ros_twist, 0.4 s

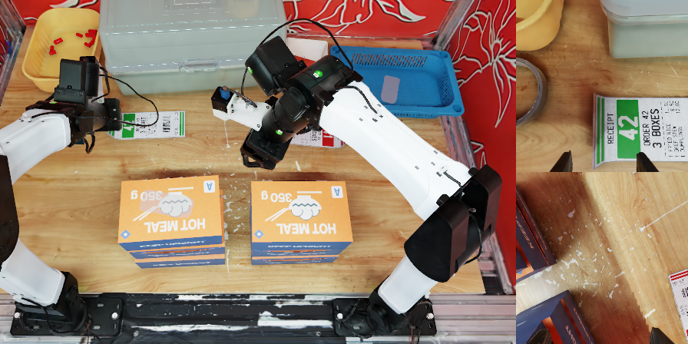R 269 -46 199, 16 32 -93, 92 -40 2, 63. L 414 282 86, 61 6 -79, 9 -100 0, 42. Camera -128 -16 852, 47 -4 -88, -1 -100 5

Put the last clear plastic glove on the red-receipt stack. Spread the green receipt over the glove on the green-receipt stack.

right_twist: {linear: {x: 0.085, y: -0.103, z: -0.036}, angular: {x: 0.04, y: -0.06, z: -0.67}}
right_gripper: {position: 0.064}
left_twist: {linear: {x: 0.000, y: 0.000, z: 0.000}, angular: {x: 0.00, y: 0.00, z: 0.00}}
left_gripper: {position: 0.041}
